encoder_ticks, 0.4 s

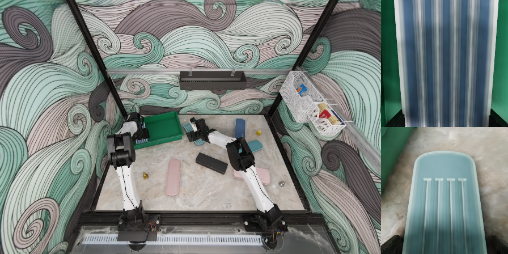R joints 31 148 115 -12 1 1, 558 33 14, 61 35 -71, 51 -86 0, 93. L joints 10 132 102 -41 -3 -8, 504 402 25, 30 10 -95, 31 -95 0, 74. Camera -128 50 895, 65 1 -76, 1 -100 -1
2396,3731,3357,1907,2058,2055,93,2157,3550,3204,1577,2016,1963,74

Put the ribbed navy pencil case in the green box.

2396,3731,3357,1907,2058,2055,93,2159,3550,3202,1573,2015,1968,34
